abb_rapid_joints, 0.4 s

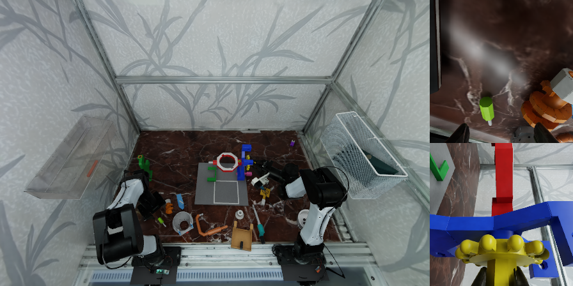R joints 5 113 33 83 -53 -87, 384 -136 139, 54 84 2, -1 -2 100, 24. L joints 16 81 45 -64 10 -28, 171 322 52, -13 -20 -97, 70 -71 6, 56. Camera -111 61 894, 64 -1 -77, -1 -100 0
T_ROB_R: MoveAbsJ [4.7,112.7,33.4,82.8,-53.1,-87.5], vmax, fine, tool0;
T_ROB_R: g_MoveTo 23.6;
T_ROB_L: MoveAbsJ [16.0,81.0,45.4,-64.3,9.5,-28.1], vmax, fine, tool0;
T_ROB_L: g_MoveTo 56.0;

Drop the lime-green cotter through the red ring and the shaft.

T_ROB_R: g_MoveTo 0.0;
T_ROB_L: MoveAbsJ [16.9,82.6,45.3,-65.3,7.3,-29.1], vmax, fine, tool0;
T_ROB_L: g_MoveTo 56.3;
